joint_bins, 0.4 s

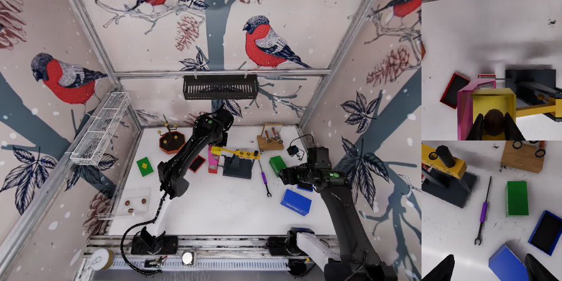R joints -5 58 60 -59 -11 -17, 255 -292 216, 55 15 -82, 27 -96 0, 76. L joints -37 133 148 -83 -10 -26, 425 21 218, 41 -6 -91, -15 -99 0, 21. Camera -121 34 899, 64 2 -77, 1 -100 -2

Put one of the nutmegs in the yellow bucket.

128 128 128 128 128 128 216 130 141 144 124 128 128 40
